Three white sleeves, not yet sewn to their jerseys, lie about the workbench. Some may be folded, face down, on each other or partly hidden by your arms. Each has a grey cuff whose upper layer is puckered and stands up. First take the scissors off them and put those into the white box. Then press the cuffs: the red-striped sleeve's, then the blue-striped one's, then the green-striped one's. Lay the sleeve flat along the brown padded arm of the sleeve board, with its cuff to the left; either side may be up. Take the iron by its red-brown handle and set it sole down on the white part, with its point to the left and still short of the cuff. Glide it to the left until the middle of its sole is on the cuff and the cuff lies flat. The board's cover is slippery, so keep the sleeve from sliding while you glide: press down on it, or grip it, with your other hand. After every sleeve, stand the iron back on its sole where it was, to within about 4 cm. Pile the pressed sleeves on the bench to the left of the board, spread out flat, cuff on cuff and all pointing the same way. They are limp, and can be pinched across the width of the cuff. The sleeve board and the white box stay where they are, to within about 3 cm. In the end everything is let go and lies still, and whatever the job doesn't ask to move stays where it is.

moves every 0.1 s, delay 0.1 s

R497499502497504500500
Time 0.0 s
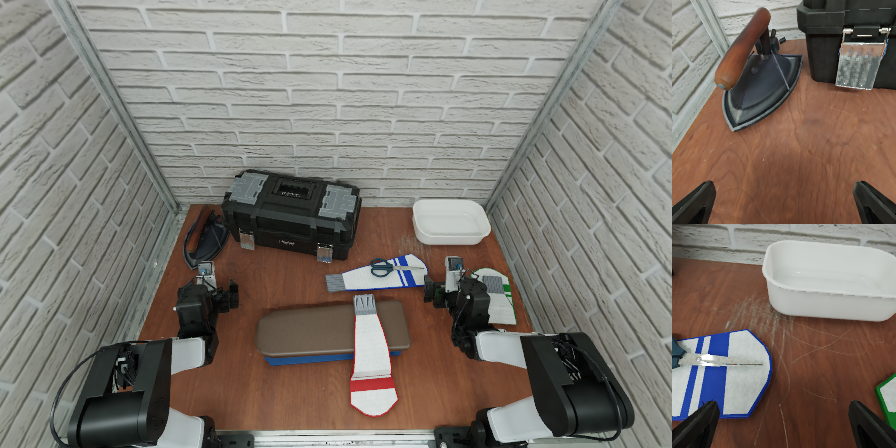C551 R584698363498544590599491506093 L418697356477543588597516517092

R495498504495507500500
R489494509490514500500
R488488514488521501500
R488487514484527502500
R492493509481531503500
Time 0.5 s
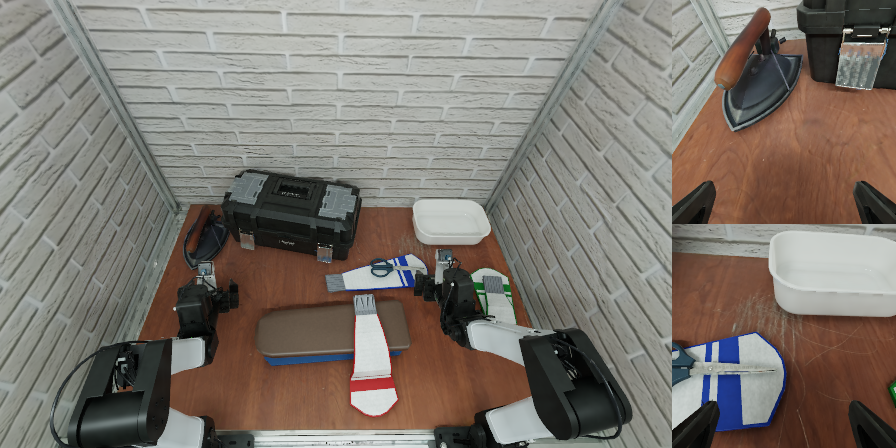C551 R576694369507552585600493497093 L418697356477543588597516517092

R496504503476534503500
R498511497474534504500
R498511493474534505500
R497508490475534506500
R494507488476534507500
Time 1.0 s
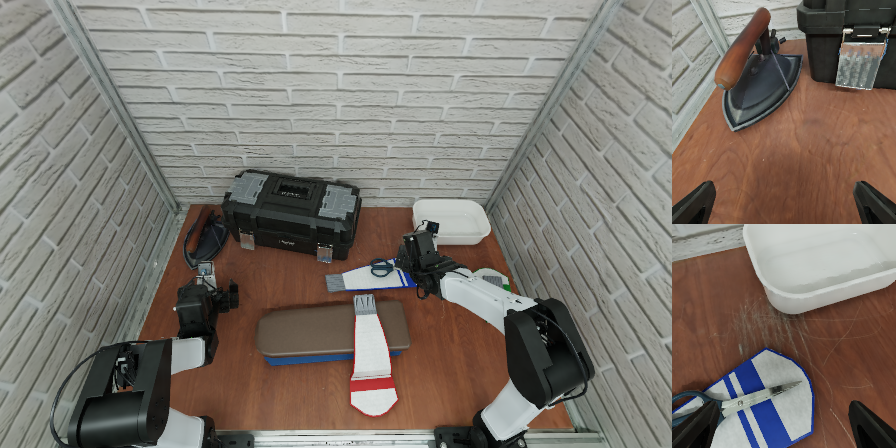C551 R569692375525571566594497467093 L418697356477543588597516517092

R493506487476533508500
R492507484477533509500
R490507482478532510500
R487508479479531512500
R484508479479531514500
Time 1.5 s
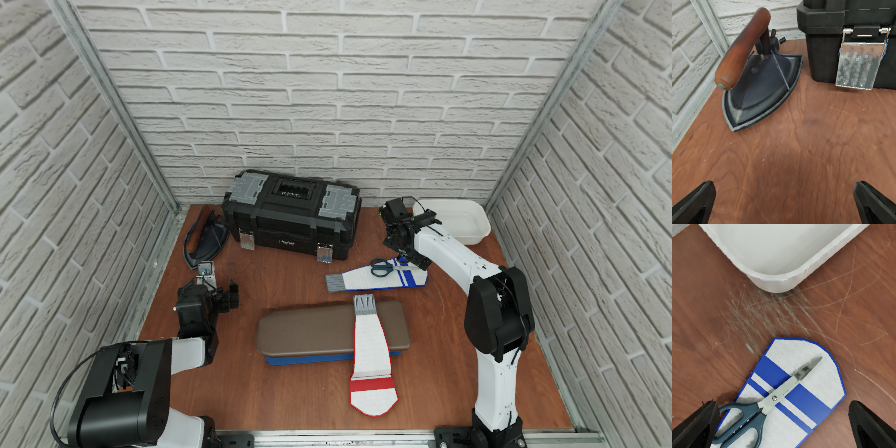C551 R561692380531588536574501433093 L418697356477543588597516517092

R482509478481530515500
R482509478481530516500
R483510477484530517500
R482509480486530518500
R481508481489530519500
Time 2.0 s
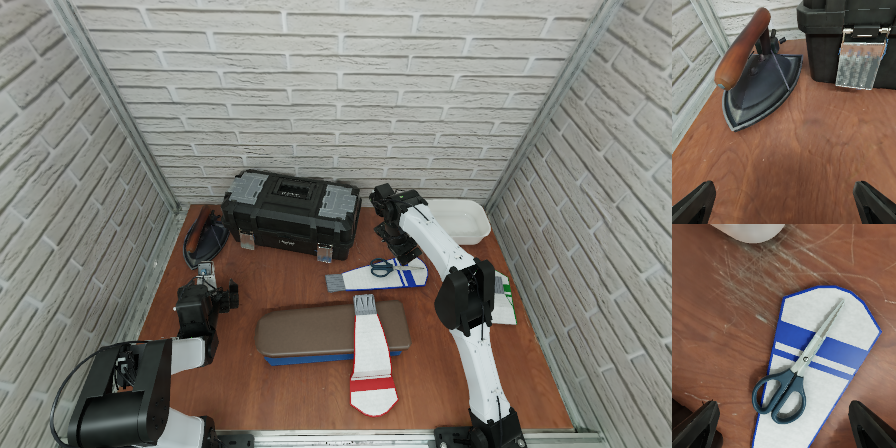C551 R550693381518597518550506414093 L418697356477543588597516517092

R481507486491530520500
R481508488492529519500
R480508492492529519500
R482507495493524516500
R484507497494520513500
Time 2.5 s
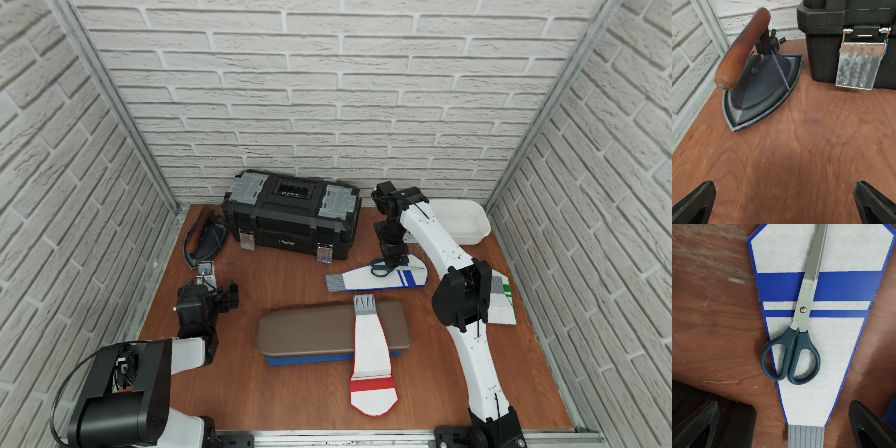C551 R542695379497600508517509402093 L418697356477543588597516517092

R491505497495514508500
R496503497496509504500
R500504496496505501500
R502504496497504499500
R503504496497503499500
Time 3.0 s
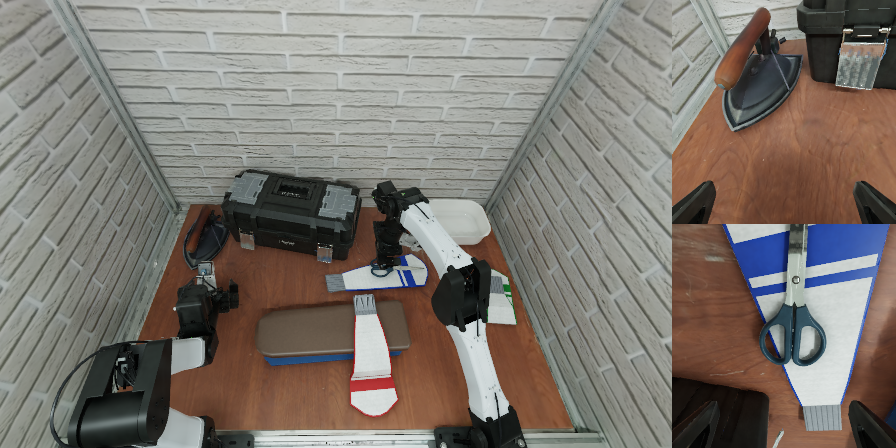C551 R538695379489599507504508400093 L418697356477543588597516517092

R504504496497502499500
R504504495497501498500
R504503495497501498500
R503503496497500499500
R502501497
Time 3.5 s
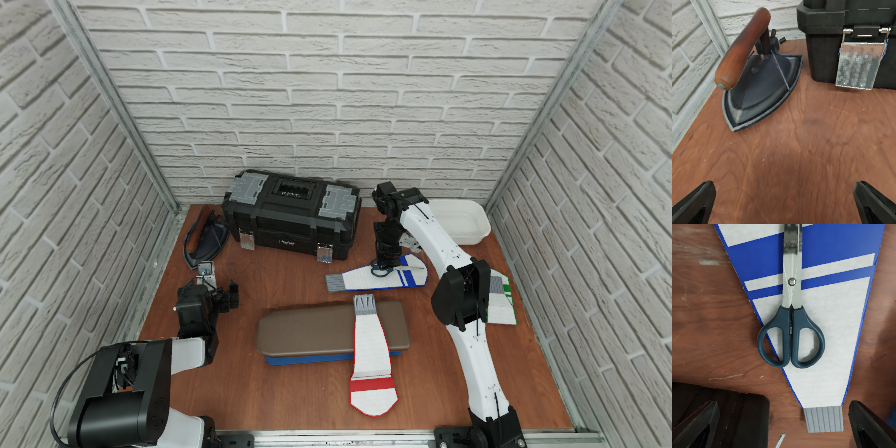C551 R538696378489599506502506400093 L418697356477543588597516517092

R501499499
R501498499
R500498500
R500498500
R500498500
R500498500
R500498500
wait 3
R501508500499500499500
R502518501
R502525501498500498500
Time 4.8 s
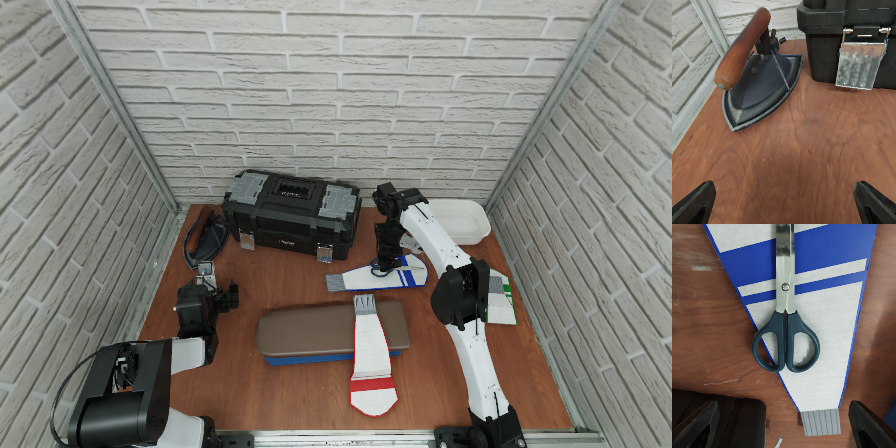C551 R539698377490599503501503400093 L418697356477543588597516517092

R502528502
R500524505
R500525505
R499522507
R499520508
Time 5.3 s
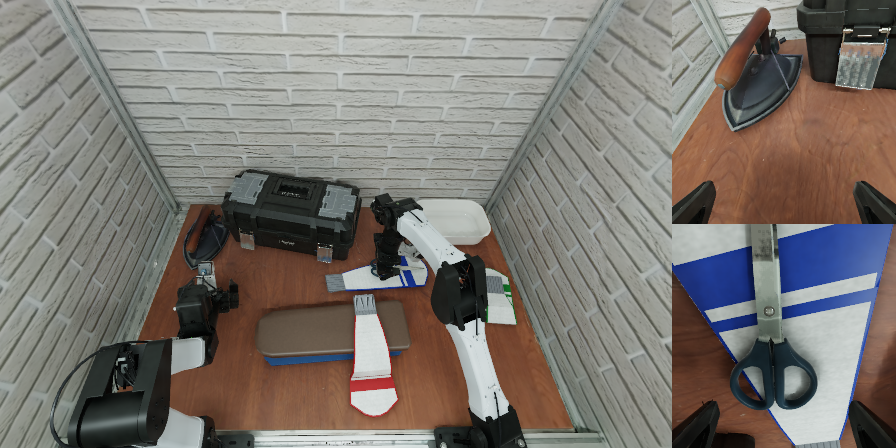C551 R540708376492600499501499400093 L418697356477543588597516517092

R499516508
R500515506
R499508506502500500494
R500505505502500500494
R500504504501500499488
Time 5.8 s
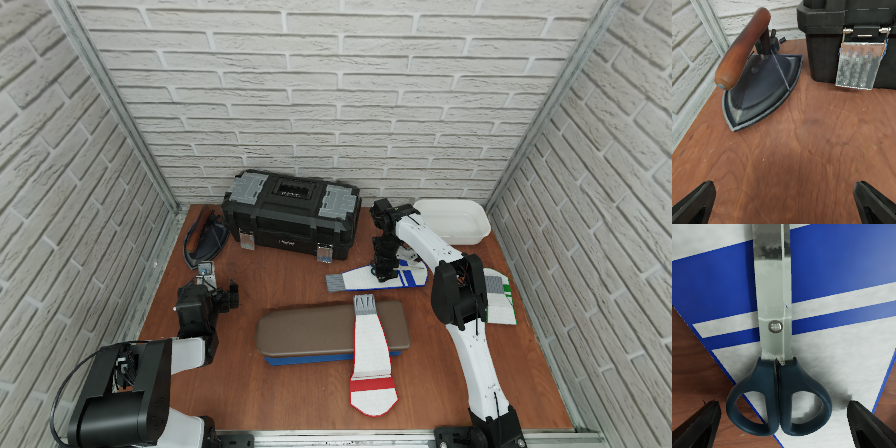C551 R539712377491600501501501400088 L418697356477543588597516517092

R500504503501500499488
R500504502501500499488
R500504502501500499488
R501504502500500499488
R501504501500500499488
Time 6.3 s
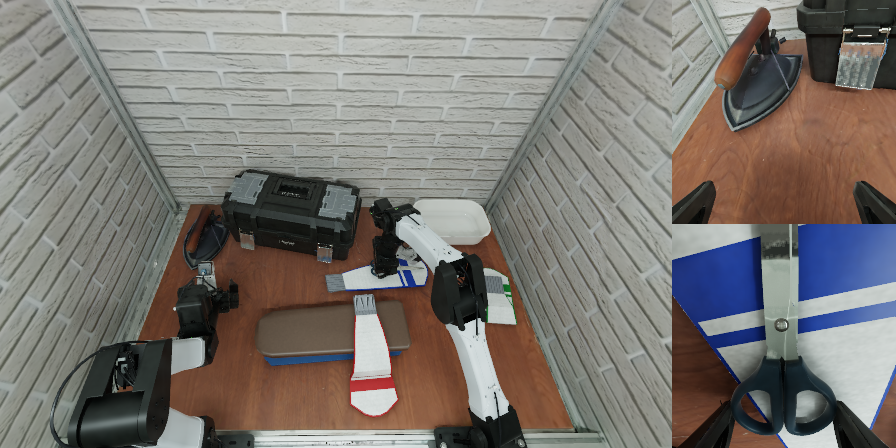C551 R539712378491600502501502400070 L418697356477543588597516517092

R501504500500500499494
R501504500500500499494
R501496500500500499494
R501489500500500499504
R501479500
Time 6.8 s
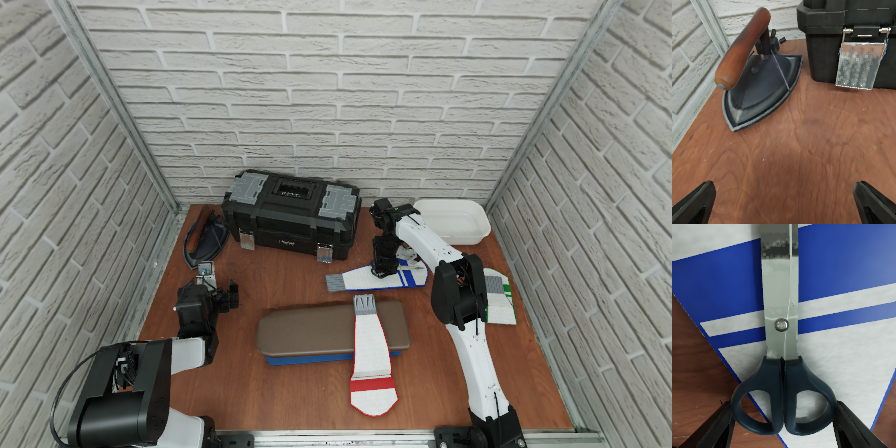C551 R539712378491600502501502400069 L418697356477543588597516517092

R501469499
R501465497
R502468493
R503480491496500499500
R503491489495500499500
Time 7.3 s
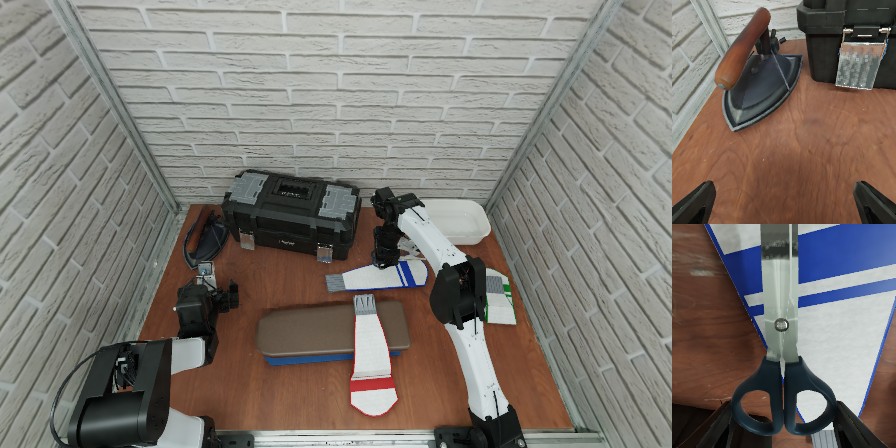C551 R539701380491599506501506400069 L418697356477543588597516517092

R503497490495500499500
R502498491496500499500
R501497494
R500495496
R500495498
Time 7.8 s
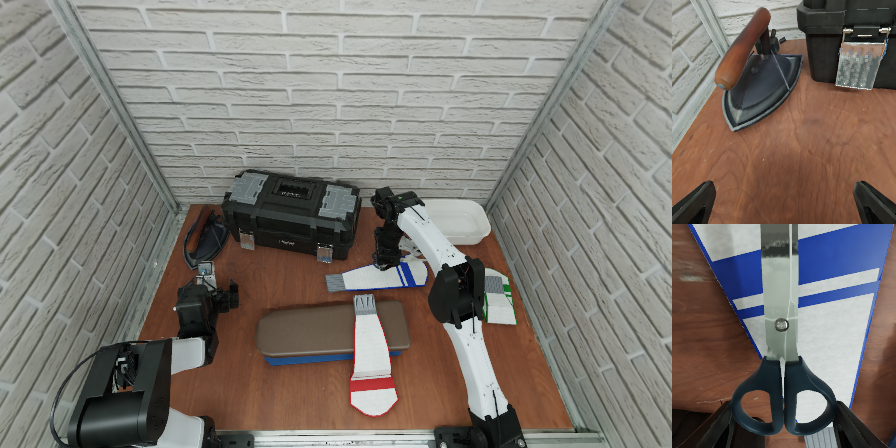C551 R540702378492600502501502400069 L418697356477543588597516517092

R500496498
hold
hold
hold
hold
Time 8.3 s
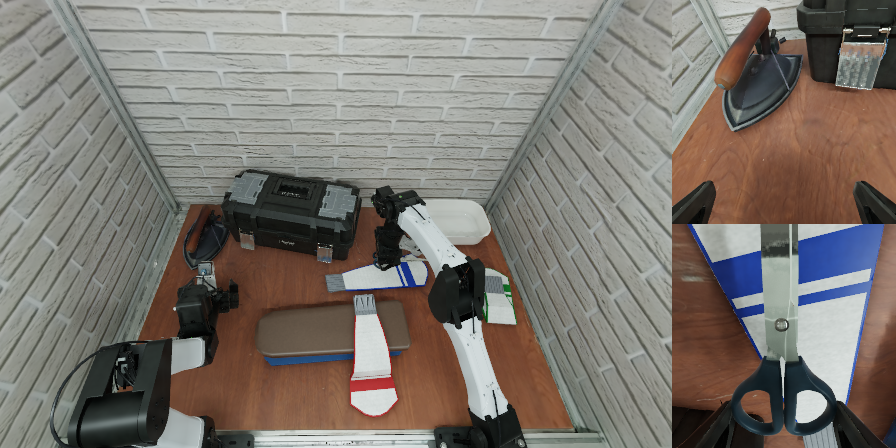C551 R540701378492600501501501400069 L418697356477543588597516517092

R505491506504500502500
R511482513507500503500
R523466526514500504500
R532447539522500506500
R542439552528499508500
R547437561533498508500
R549450567533498508500
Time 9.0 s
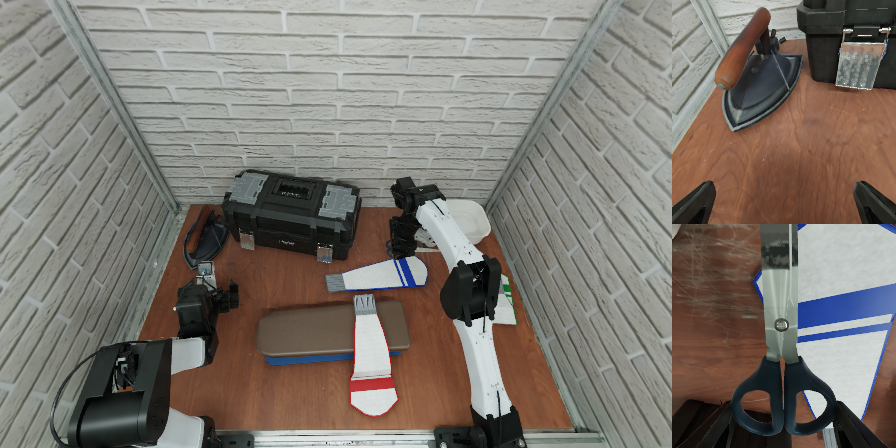C551 R555693389488598517498516401069 L418697356477543588597516517092

R549463570533497507500
R547472571532496507500
R545475573533496506500
R540481570532496506500
R536488568531496505500
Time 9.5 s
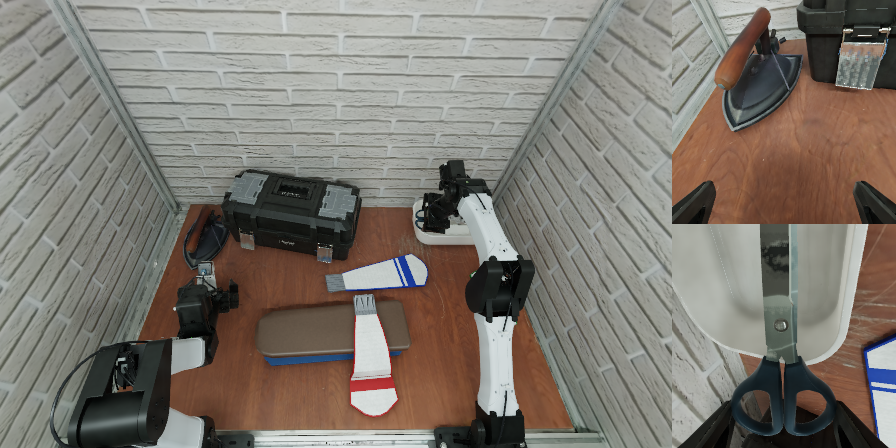C551 R576686409483589543493543410069 L418697356477543588597516517092

R523501554524495504500
R512508543518495503500
R501516531512495501500
R495521524508496501500
R493521519506496501500
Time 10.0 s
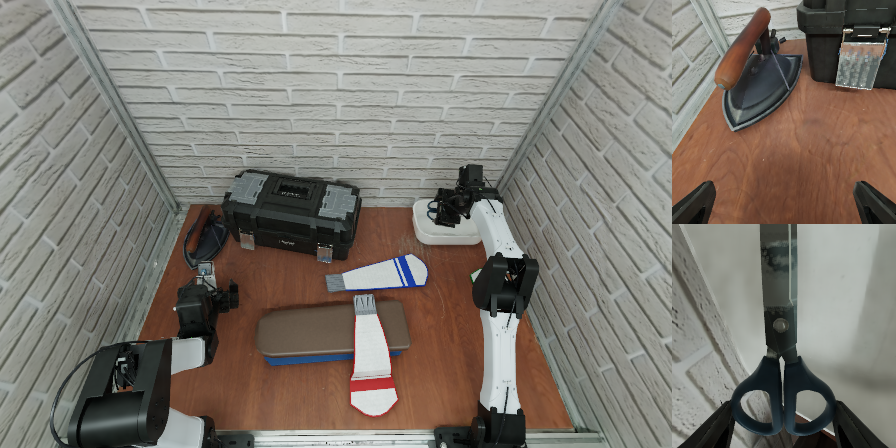C551 R587693422480580556491555417069 L418697356477543588597516517092

R494522516504497500500
R494519515504497500500
R494516514504497500500
R494510515506497500500
R494504517508497500500
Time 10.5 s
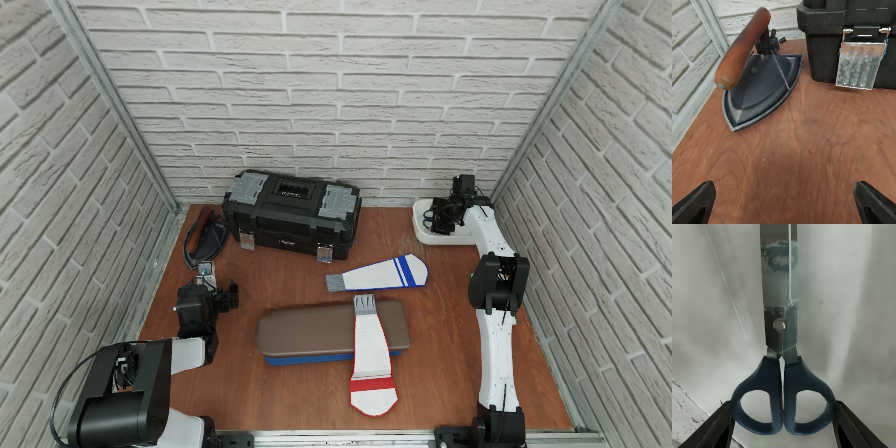C551 R587707423480583551491551414069 L418697356477543588597516517092

R494497516508497500500
R494496515508497500500
R494496513507497500500
R494494513507497500500
R494493513507497500500
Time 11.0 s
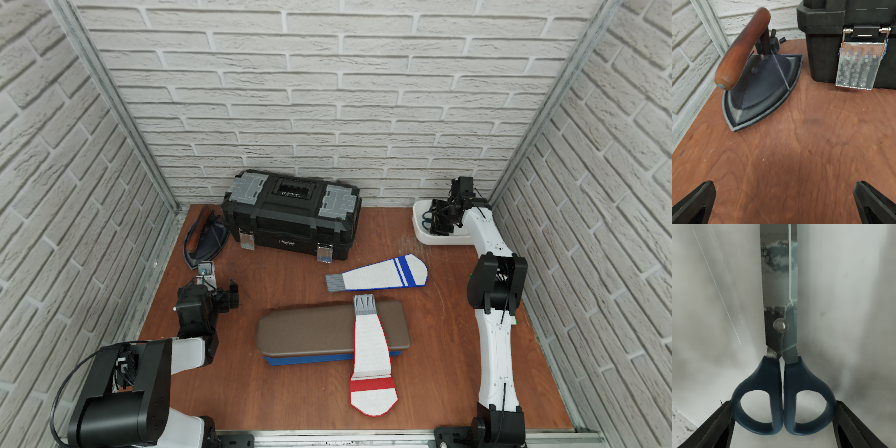C551 R587708424480583552491551415069 L418697356477543588597516517092

R494493513507497500500
R494492512507498500500
R495491510506498500500
R496493507504499500500
R499496503
